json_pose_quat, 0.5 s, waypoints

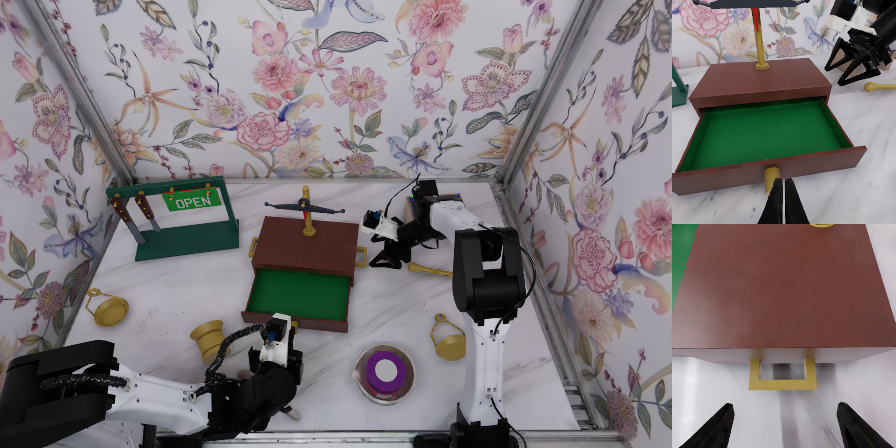R 442 -154 58, 9 69 -71, 99 -12 1, 73. L 206 38 104, 93 -25 -26, -26 -97 1, 3. Camera -144 -53 865, 64 0 -77, -1 -100 0
{"right": {"position": [0.442, -0.154, 0.058], "rotation": [0.248, -0.694, -0.613, -0.285], "gripper": 0.073}, "left": {"position": [0.206, 0.038, 0.104], "rotation": [0.083, 0.787, -0.102, 0.602], "gripper": 0.003}}

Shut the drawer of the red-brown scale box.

{"left": {"position": [0.217, -0.004, 0.062], "rotation": [0.087, 0.788, -0.106, 0.601], "gripper": 0.000}}
